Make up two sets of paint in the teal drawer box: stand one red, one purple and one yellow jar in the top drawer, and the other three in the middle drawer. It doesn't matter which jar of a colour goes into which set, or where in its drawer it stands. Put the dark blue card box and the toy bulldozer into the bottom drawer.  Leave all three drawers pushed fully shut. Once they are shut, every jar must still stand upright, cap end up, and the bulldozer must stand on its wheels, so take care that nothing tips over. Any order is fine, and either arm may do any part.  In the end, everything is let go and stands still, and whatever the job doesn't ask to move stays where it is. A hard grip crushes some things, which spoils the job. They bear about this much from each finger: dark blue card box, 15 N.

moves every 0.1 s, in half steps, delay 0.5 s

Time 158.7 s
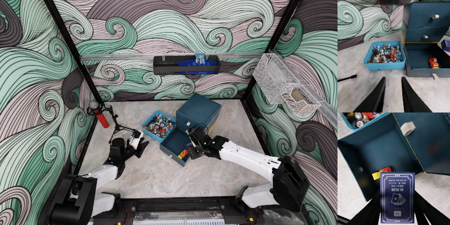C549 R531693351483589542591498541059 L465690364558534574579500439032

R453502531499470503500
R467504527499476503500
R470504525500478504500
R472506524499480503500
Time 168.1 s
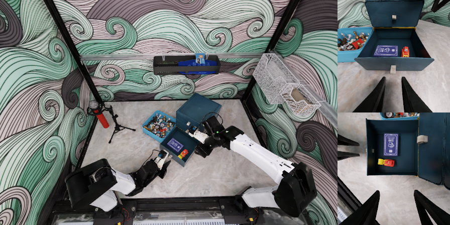C549 R538685349469591526562499578070 L495705341556542572579500439032

L518520525
L527524533
L532514540
L534502539503504494500
L536490538503504494500
L534490539503504496500
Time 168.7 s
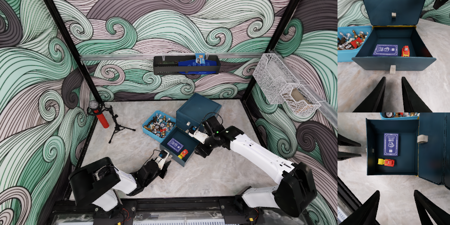C549 R538685349469591526562499578070 L496707342555543571579500439032

L544492549
L549498558
L535506540500506504500
L534510543498506505500
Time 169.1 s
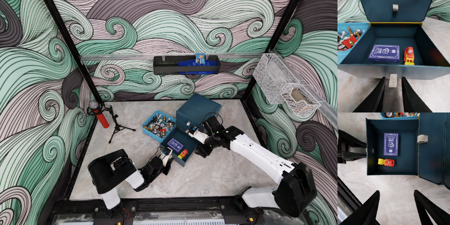C549 R538685349469591526562499578070 L501710348554544572580499440032

L537512544497506506500
L533514541497504506500
L538514546497504506500
L535516545497504508500
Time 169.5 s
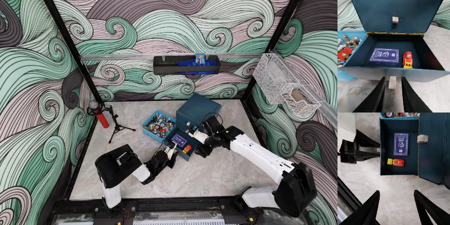C549 R538685349469591526562499578070 L508708357555540573580498440032

L533518541496504509500
L528518535496506509500
L522518529495506507500
L520518526495504507500
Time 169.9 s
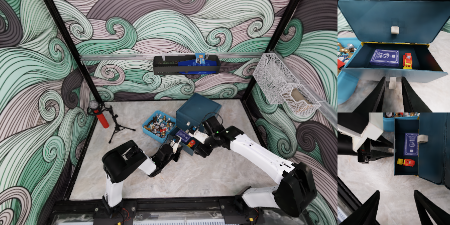C549 R538685349469591526562499578070 L514707365556539573580498440032

L514518518497504506500
L509518513497504506500
L507518512497504506500
L507518512495504507500
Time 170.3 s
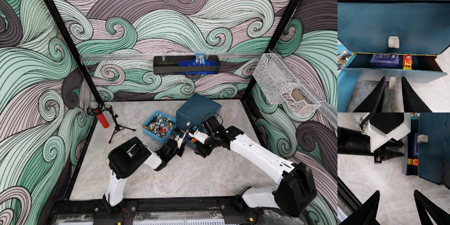C549 R538685349469591526562499578070 L520707373556539574580498440032

L507516512495504507500
L504518507497504506500
L505518509497504506500
L506516511497504506500
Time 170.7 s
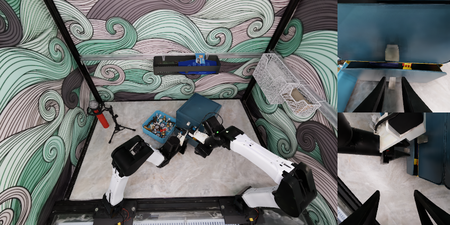C549 R538685349469591526562499578070 L524707376556539573580498440032

L506514511497504506500
L501514506497504506500
L499514503498502505500
L499514503498502505500
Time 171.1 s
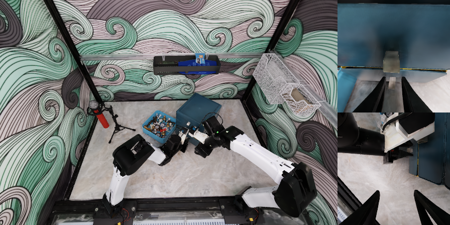C549 R538685349469591526562499578070 L525707378556539573580498440032

L499514503498502505500
L499512503498504505500
L499510503
L498506501
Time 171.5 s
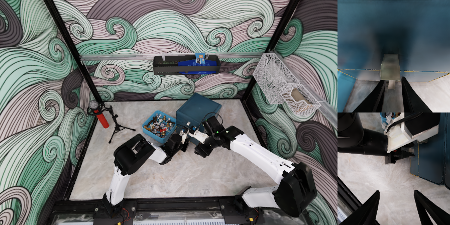C549 R538685349469591526562499578070 L526707379556540573580498440032

L498506501
L498504501
hold
hold
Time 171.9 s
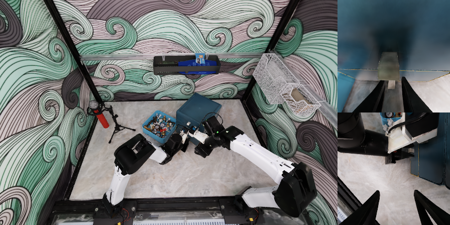C549 R538685349469591526562499578070 L526708379556541572579499439032

hold
hold
L494500492
L486500482
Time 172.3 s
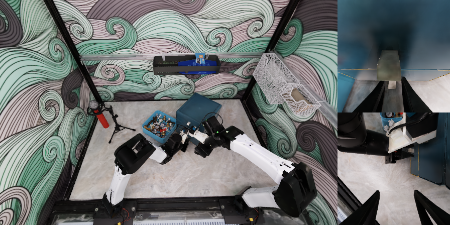C549 R538685349469591526562499578070 L526709380556542572579500439032

L468494460
L451486438
L461474448
L471430454507500492500
L471404454508500489500
L463396443505500493500
L465398442
L472432451
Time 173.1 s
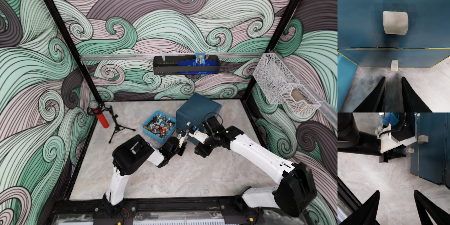C549 R538685349469591526562499578070 L520713374554547570579501438032

L473472458495498503500
L477508469490498507500
L482522474490498507500
L487514480493498504500
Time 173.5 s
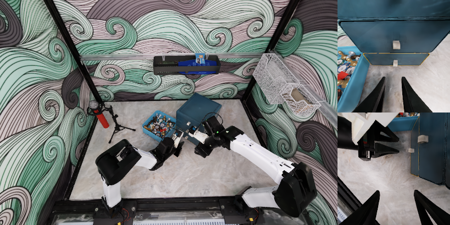C549 R538685349469591526562499578070 L515698369557541572579500438032

L491506482
L492502484
L492500484
L493500488
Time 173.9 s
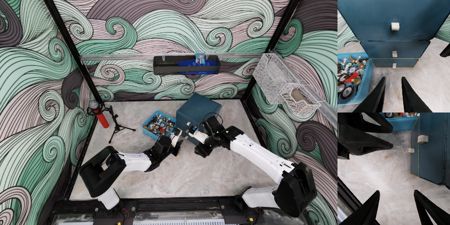C549 R538685349469591526563499578070 L513690365557540572578500438032

L498496492
hold
hold
hold
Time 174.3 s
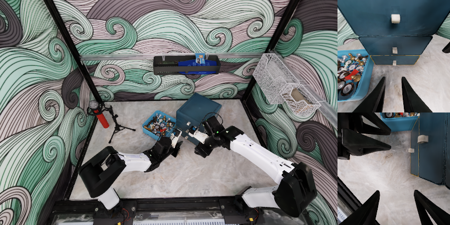C549 R538685349469591526563499578070 L512692364556542571578500438032

hold
hold
hold
hold
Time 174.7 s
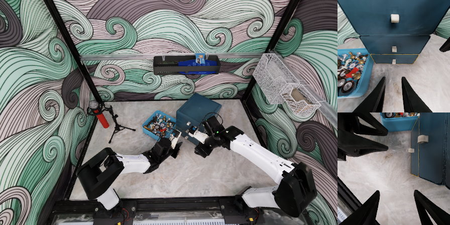C549 R538685349469591526563499578070 L512691363556542571579499439032

hold
hold
hold
hold
